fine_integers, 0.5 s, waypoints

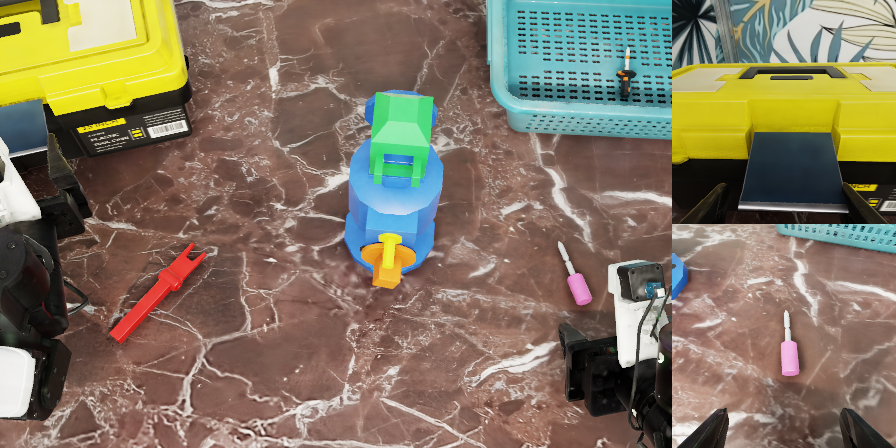R 246 -261 55, 75 14 -65, 18 -98 0, 75. L 405 328 138, 96 27 -7, 27 -96 -1, 73. Camera 7 -2 857, 41 1 -91, 0 -100 -1
24594,-26065,5479,-27685,-2503,-12824,7517,40517,32832,13759,-21494,-2894,-19957,7268

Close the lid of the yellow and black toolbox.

24637,-26059,5527,-27675,-2440,-12908,7586,40914,32230,14959,-25711,-3113,-15412,7400
